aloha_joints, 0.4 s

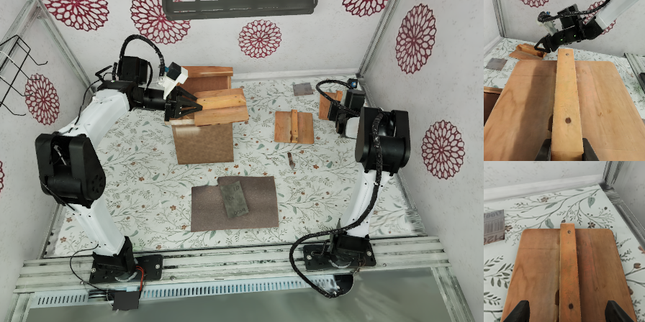R joints -14 118 62 23 1 1, 522 -427 67, 84 -20 -51, -24 -97 0, 56. L joints -10 107 90 -38 68 45, 389 77 257, 4 -95 -30, -99 -8 12, 19. Camera -186 -29 861, 53 -2 -85, -6 -100 -2
[-0.170, 1.866, 1.573, -0.662, 1.195, 0.787, 0.21, -0.236, 2.053, 1.082, 0.404, 0.011, 0.018, 0.60]

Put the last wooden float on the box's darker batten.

[-0.057, 1.606, 1.368, -0.345, 0.962, 0.432, 0.00, -0.236, 2.053, 1.082, 0.404, 0.011, 0.018, 0.60]
